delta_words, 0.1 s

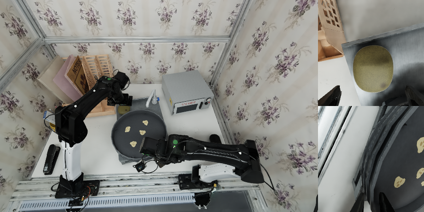R -2 684 256, -24 91 34, -53 -42 74, 19. L -209 697 559, 1 96 27, 100 0 -1, 88. Camera 844, 2 78 62, 100 -2 0

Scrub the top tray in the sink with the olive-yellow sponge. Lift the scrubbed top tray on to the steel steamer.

R right 0 tipaway 0 open 1 L down 21 away 8 ccw 1
